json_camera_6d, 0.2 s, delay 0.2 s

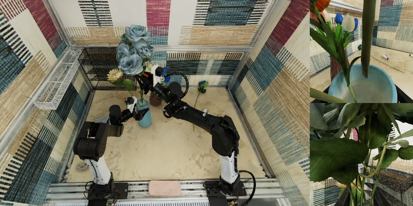R -76 -137 686, -78 -62 -5, 48 -65 58, 33. L -70 15 878, 81 -46 36, 58 62 -52, 77. Camera 884, 0 -62 -78
{"right": {"position": [-0.076, -0.137, 0.686], "rotation": [0.394, -0.433, -0.811, 0.481, -0.654, 0.584], "gripper": 0.033}, "left": {"position": [-0.070, 0.015, 0.878], "rotation": [-0.013, -0.632, -0.775, 0.584, 0.624, -0.519], "gripper": 0.077}}

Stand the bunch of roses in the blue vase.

{"right": {"position": [-0.075, -0.104, 0.747], "rotation": [0.401, -0.521, -0.754, 0.368, -0.662, 0.653], "gripper": 0.000}, "left": {"position": [-0.070, 0.015, 0.878], "rotation": [-0.012, -0.631, -0.776, 0.583, 0.626, -0.518], "gripper": 0.035}}
